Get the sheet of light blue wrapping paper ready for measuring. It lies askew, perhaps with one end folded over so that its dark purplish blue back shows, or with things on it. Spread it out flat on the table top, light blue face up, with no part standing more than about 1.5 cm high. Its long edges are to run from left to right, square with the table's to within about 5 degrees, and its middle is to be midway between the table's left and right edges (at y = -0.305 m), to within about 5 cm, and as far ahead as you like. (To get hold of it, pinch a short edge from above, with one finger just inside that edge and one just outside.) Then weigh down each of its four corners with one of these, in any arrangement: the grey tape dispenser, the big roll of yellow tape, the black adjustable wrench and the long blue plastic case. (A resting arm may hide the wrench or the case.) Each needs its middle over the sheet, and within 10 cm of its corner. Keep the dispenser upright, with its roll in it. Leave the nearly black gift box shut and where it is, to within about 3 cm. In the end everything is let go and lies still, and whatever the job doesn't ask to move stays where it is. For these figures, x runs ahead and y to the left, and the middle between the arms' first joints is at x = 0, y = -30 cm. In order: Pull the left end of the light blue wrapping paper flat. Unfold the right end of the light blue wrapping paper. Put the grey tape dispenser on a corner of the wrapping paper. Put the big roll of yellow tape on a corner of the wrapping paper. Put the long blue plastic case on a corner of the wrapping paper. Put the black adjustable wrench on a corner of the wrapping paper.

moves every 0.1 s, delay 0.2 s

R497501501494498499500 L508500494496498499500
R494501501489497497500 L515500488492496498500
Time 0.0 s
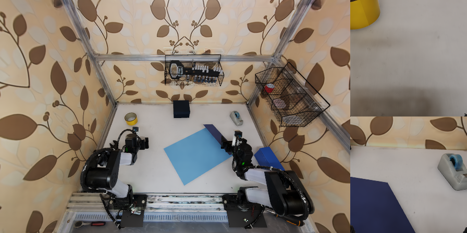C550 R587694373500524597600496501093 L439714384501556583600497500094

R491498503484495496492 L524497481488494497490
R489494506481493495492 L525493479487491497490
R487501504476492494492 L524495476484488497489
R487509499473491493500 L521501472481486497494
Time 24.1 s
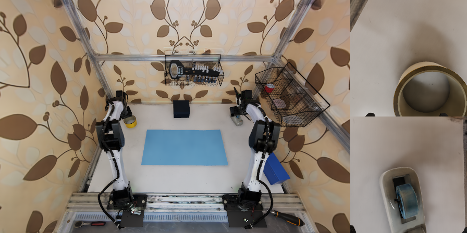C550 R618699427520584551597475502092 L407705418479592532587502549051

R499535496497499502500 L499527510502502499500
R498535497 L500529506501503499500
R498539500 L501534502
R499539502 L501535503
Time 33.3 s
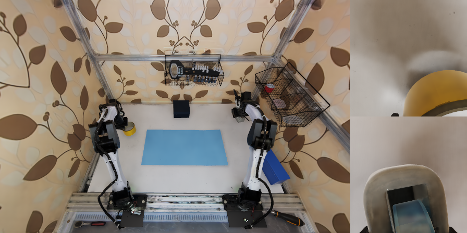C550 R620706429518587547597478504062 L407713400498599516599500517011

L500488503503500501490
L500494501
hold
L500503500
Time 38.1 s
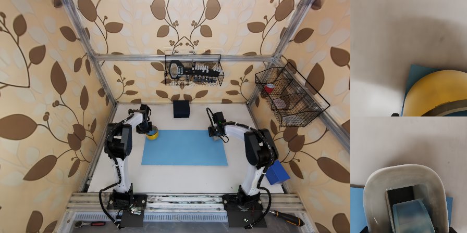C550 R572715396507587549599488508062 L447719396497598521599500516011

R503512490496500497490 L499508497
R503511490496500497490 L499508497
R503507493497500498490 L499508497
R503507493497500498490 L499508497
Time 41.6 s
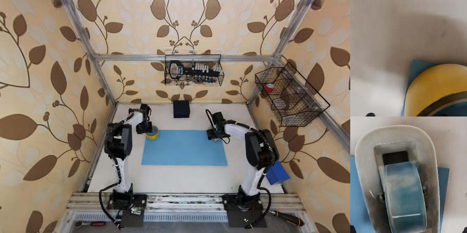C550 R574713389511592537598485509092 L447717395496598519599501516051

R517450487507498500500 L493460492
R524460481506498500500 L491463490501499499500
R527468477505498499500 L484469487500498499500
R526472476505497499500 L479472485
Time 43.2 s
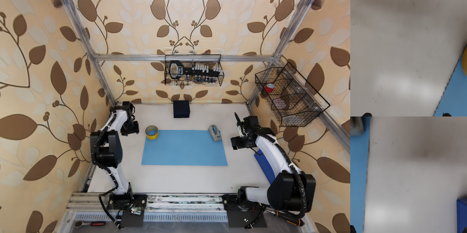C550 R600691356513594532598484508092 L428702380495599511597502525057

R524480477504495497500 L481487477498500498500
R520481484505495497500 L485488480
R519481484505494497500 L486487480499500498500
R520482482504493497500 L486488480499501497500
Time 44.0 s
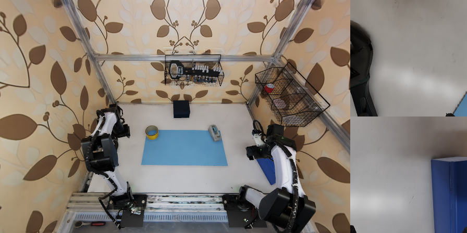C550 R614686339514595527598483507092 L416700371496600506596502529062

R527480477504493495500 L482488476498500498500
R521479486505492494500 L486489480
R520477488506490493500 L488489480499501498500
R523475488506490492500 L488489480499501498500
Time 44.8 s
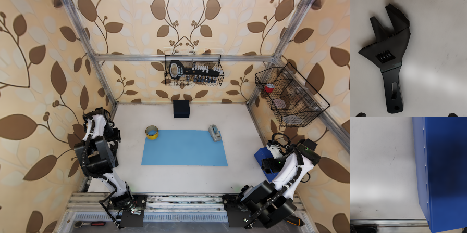C550 R626684321512597523599486508092 L405698361497600502594502533066

R518480497504492492500 L496489488
R517481499504493492500 L497489489
R516481500505494492500 L498489491501501499500
R516481501505494492500 L499489492
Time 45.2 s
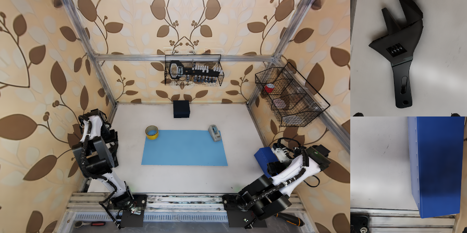C550 R630682316512597523598486511092 L401698358498600500595502533071

R516481501505495492500 L499490492
R516482501504495492500 L498490491501500498500
R516482501504495491500 L498490491
R514483503504496491500 L499490493
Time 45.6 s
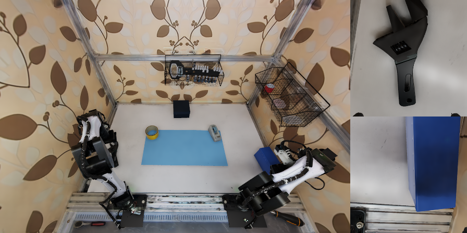C550 R631681314511597523598486512092 L400698357498600499595502532071

R512483505504496491500 L502490495
R511483506504496492500 L503490496
R511483506504497492500 L503490496
R512483506505497492500 L503490496
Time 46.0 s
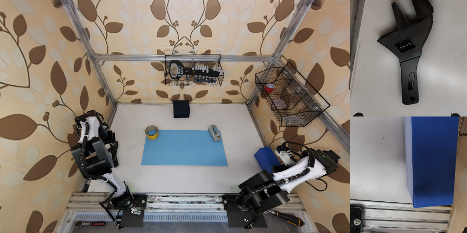C550 R632681312511597523598486514092 L399698356498600499594502533071

R512483506505497492500 L503491497
R510486506504498493500 L502494498
R507491505503498494500 L500497500
R505495503502499496500
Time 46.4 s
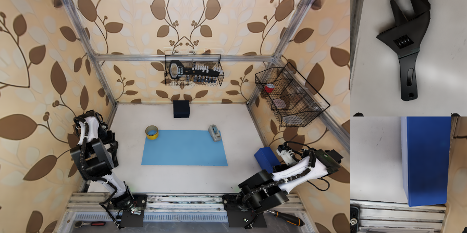C550 R634679313514596525597482515092 L400696355499600500595501532071

R503497502 L499499502
R502498501 L499499502
R501498501 L499500502
hold
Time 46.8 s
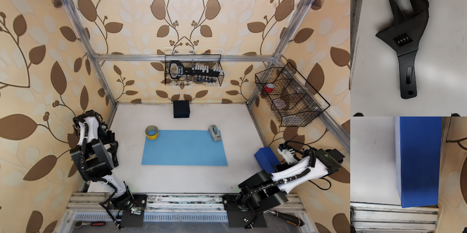C550 R635677314516595527596479516092 L400695355500600500595500532071

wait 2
R503509511498501502500 L500510501
R505518523496502504500 L500519501
R505518521496502504500 L500520500
R508525521494505505500 L501526499499499500500
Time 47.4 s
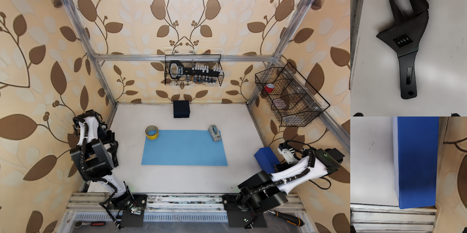C550 R635677316517595528596478517092 L400696355500600501595500532071

R509528522493506505500 L500529500
R508529521493506505500 L500529500
R508533522492506506500 L500533500
R509534521492507505500 L500537501
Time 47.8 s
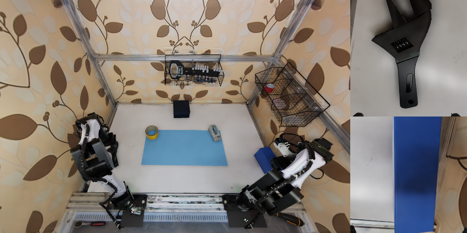C550 R637684327511596525597484519092 L401702355500600501595500532071

R506529515493505504500 L500533501
R504531508495505502500 L500532501
R503531501497504500500 L499531502
R500538497496503501500 L500533500
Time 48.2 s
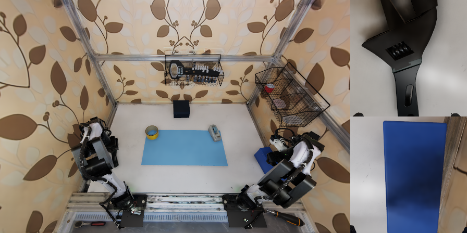C550 R639690333508597521598488517092 L401709355500600501595500532071

R499541496496502501500 L501534499
R500542497496502501500 L501532499
R500542497496502500500 L500531499
R501531497497501500500 L501529498
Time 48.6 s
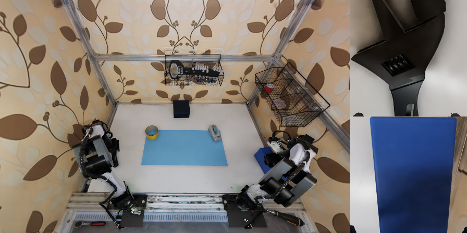C550 R639698334508598521598489515092 L400716355500600501595500532071

R501521497497501500500 L501527498
R501512496497501500500 L501523497
R498512494496501501500 L501520497
R496512493496501502460 L502516496497498500460
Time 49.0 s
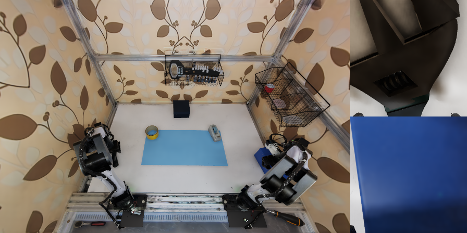C550 R640705334509597521598488515092 L400722356500600502595500532071

R496512492495501502460 L502514495497498500460
R496511493496501502460 L503512494497498500460
R495511493496501502460 L503512494497499499467
R495511493496501502460 L504511493496499499472
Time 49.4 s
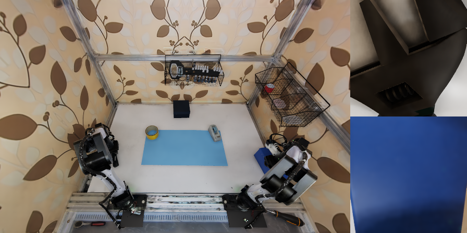C550 R641705335510597521598487515067 L400724356499600503595500533030

R495511493496501502460 L504512493496499499473
R495511493496501503490 L504511493497499499473
R494503493496501503490 L503503493497500499490
R494495494496501503490 L503495493497500499490
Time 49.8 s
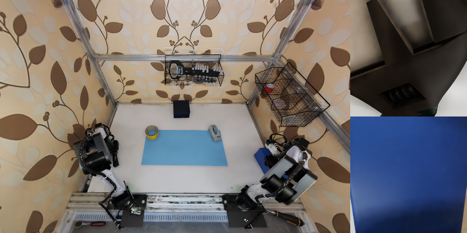C550 R641705335510597521598487515067 L400724356499600503594500534028

R494483493496501503490 L504484493496500499490
R495472494496501503490 L503473494497500499490
R496465495497500501490 L503465496
R500462500 L500461501
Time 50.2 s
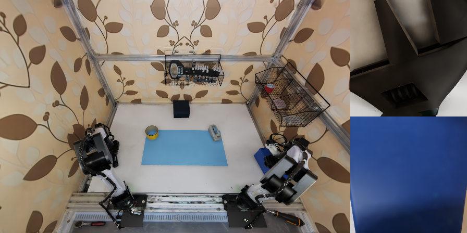C550 R639703333508598518598490514067 L400723355500600499594500534027

R500472500 L499467503502500502490
R499480500 L499474502503500502490
R499485500 L500481501502500502490
R500485502 L499484501502500502490
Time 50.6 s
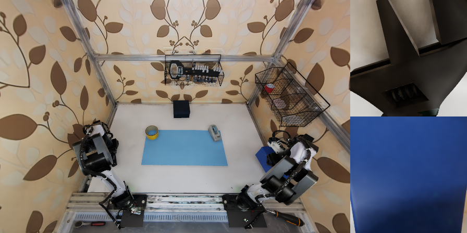C550 R639698333507598516599491515067 L400717355501600498594500534027

R502485503503500498490 L499484503503500502490
R503486503503500497490 L497484504504500503490
R502490503503500498490 L497485505504500503490
R500495501 L497489504503500502490
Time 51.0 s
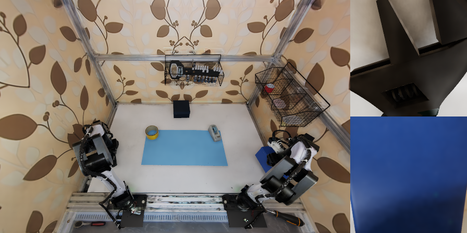C550 R639696332506599516599491515067 L401716354501600497594500534027

L499495502
hold
L501502499
L500502500
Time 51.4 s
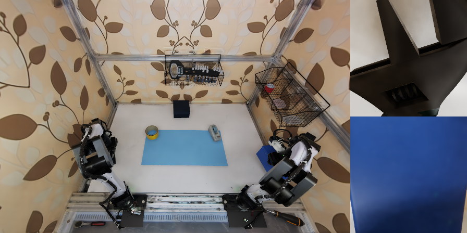C550 R639694332508598517598490515067 L400712355499600501594500534027

L500502500
hold
hold
hold
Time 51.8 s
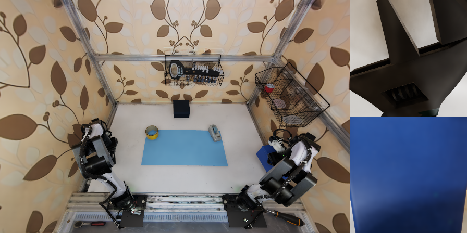C550 R639694333508598517598490515067 L400712355500600500594500534027

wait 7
L501502499
L501502499
R486500498 L513502497
R471500495499500501490 L525502495
R466501493 L527501494
R459506488497501504490 L530496494
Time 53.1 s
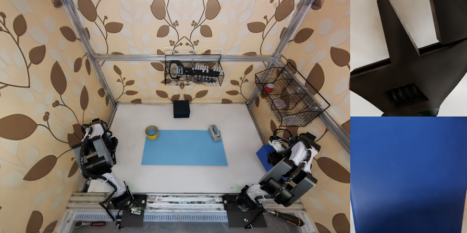C550 R638693333508598519598489515067 L402713355500600500594501533027

R456510484495502505490 L530494496503497501490
R451511482494502506490 L535495494503497501490
R463510484494503505490 L526496496502497501490
R465509485494504504490 L525497496502497500490
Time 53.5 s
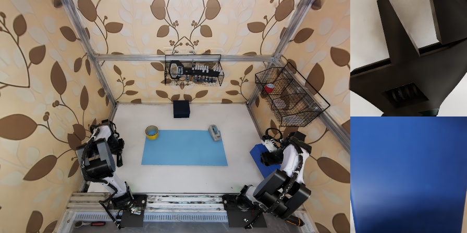C550 R626692333508597522598488517067 L412714353500600499595501531027

R463511487494504504490 L527497496502496500490
R455512487493503504490 L534498493501496500490
R466511486494504504490 L527497495501497500490
R469511490493506504490 L526497495501496500490
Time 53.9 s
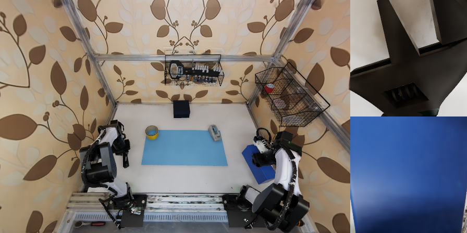C550 R614691332505597522598490519067 L422714352499600499595501531027

R468512495493507503490 L527498493501495500490
R459512499493505503490 L534499491501496500490
R471511496494506502490 L526498494501497500490
R476511500494508501490 L525498495501496500490
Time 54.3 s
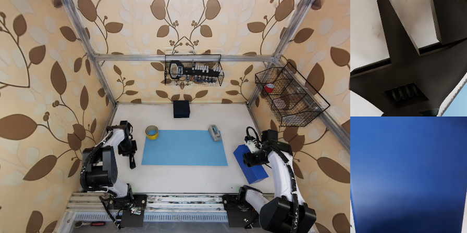C550 R602691333502598522597493522067 L432714350499600499595501531027

R476511506494509501490 L527498495501495500490
R469512513494506500490 L534499493501496500490
R478509512495506500490 L525498494501497500490
R480504519499507500490 L523499495501495500490
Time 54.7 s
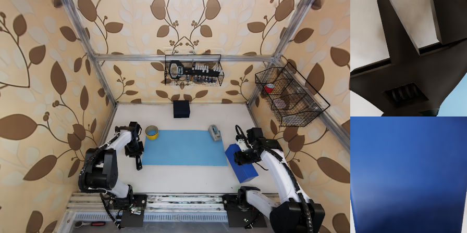C550 R591693334499598518598497522067 L442714348499600499595501531027

R479501525501507499490 L525499495501495500490
R472501530501505499490 L533500494501496500490
R479503524500504499490 L525500495501497500490
R483508521501505500490 L518506497501495500490
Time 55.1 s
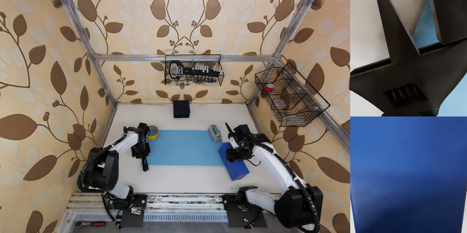C550 R582694339497599515598500520067 L451715347499600499595501531027

R486512518500505499490 L512511499500495500490
R485514517500504499490 L512515498500496500490
R487513516 L510515497
R494512512501503499490 L505515498
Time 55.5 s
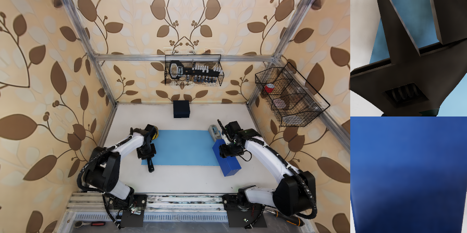C550 R575696345496599515598501519067 L458716346500600501595500532027

R498512509502502498490 L502514500
R500514506 L500514500
R501517503 L500513499
R503521499498501497490 L500512499
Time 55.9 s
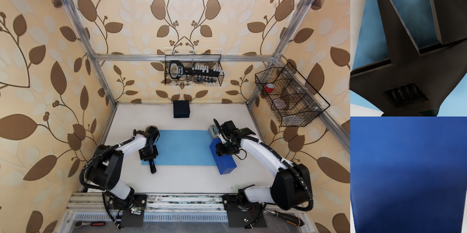C550 R571698348495598517598502517067 L460719345500600501594500533027

R504522497497501496490 L500511499
R504521497497501496490 L500512499
R504519498497501496490 L500510498
R504516498498501497490 L500508498
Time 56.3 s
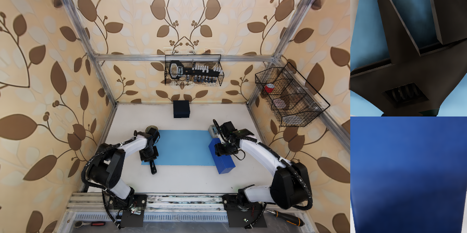C550 R571701349494598518598503517067 L461722345500600501594500534027

R504514497498501496490 L499506497
R504512496497501496490 L499506497
R505511496497501496490 L499506497
R505511496497501496490 L499506497
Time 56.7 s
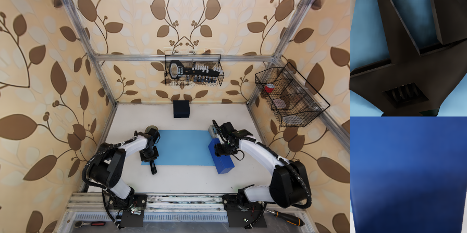C550 R571702350494598518599503517067 L461723345500600502594500534027

R505511496497500496490 L499506497
R505510496498500497490 L499506497
R504508496498500497490 L499506497
R504507497498500498490 L499506497
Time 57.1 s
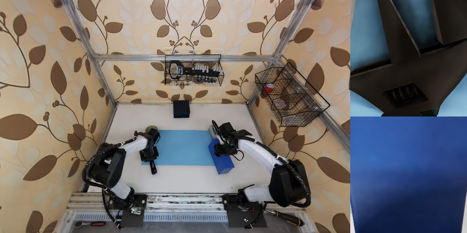C550 R571703349495598517599502517067 L461723345499600502594500534027

R504507497 L499505497
R504507497 L499505497
R504507497 L499505497
R504507497498500498527 L499505497498500500540
R504507497498500498527 L499505497498500500540
R503507497498500498524 L499505497498500500540
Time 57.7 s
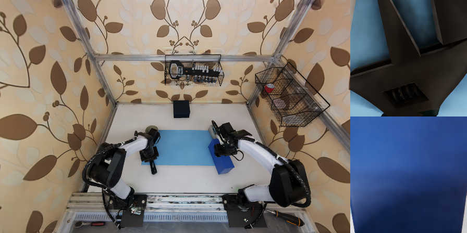C550 R571703349496598517599501517067 L461723345499600502594500534030

R502502497 L500499498499500500512
L500499498499500500507
R500498499 L502499499
R500498499 L503499499
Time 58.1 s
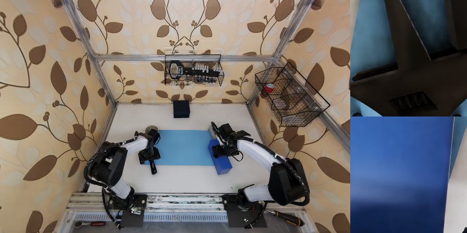C550 R572706349498599516599500517092 L460724345497600500594503534074

R500498499 L503499499
R500498499 L503499499
R499486499 L503485499
R499474499 L503471499
R499461500 L501457500
R499453502 L497446500502500498500
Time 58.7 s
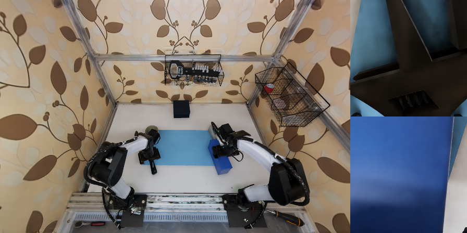C550 R572705348498599514599499517092 L460724344497600500594503534074

R505454497 L483440493504500497500
R510458492501500501500 L470439485505501497500
R521469485502500501500 L462445481504501497500
R527477483504500502500 L466452481504502498500
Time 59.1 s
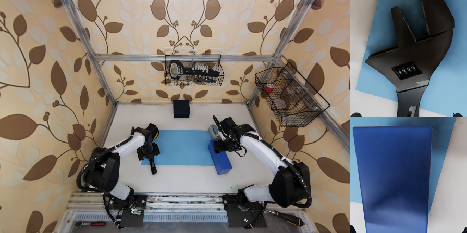C550 R571692350497598517599500517092 L459711346500600504594499535075

R527484483505499502500 L473461483503504498500
R521491485504497502500 L480468486502505498500
R516498486502496502500 L484472489502504498500
R512499490502496503500 L487474491503504498500
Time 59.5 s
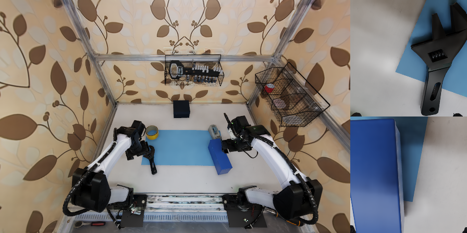C550 R581684346498597524599499514092 L448699342501600509593496537075

R509499492502497503500 L489476493503504498500
R506498493502497503500 L491477494504503498500
R504499494502497502500 L493479495504503498500
R503500495501497502500 L494481496504503498500
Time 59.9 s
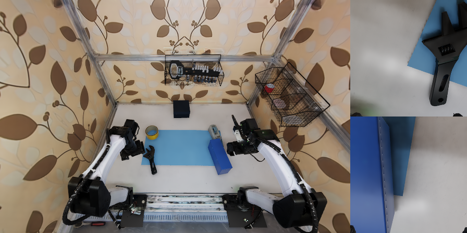C550 R586684344497596526599499514092 L443694340502600509593495536075

R503499495501497502500 L494481497504502499500
R503499496501498503500 L494481497504502499500
R503499495502498503500 L495481497504502499500
R501500496501498503500 L496483498504502499500
